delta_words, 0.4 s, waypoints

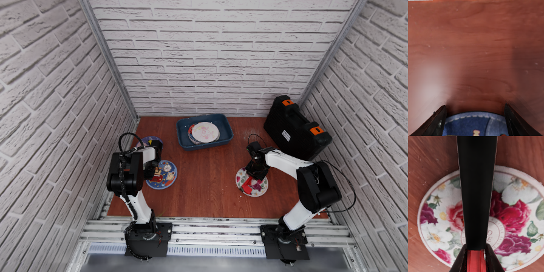R 273 851 394, -2 100 4, 76 4 -64, 21. L -329 872 426, -49 87 1, 2 0 100, 70. Camera 886, 1 78 63, 100 -1 0

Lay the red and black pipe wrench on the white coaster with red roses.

R right 5 down 20 near 12 tipnear 3 tipright 1 open 34 L right 69 down 6 away 6 tipnear 1 cw 1 tipright 5 open 1
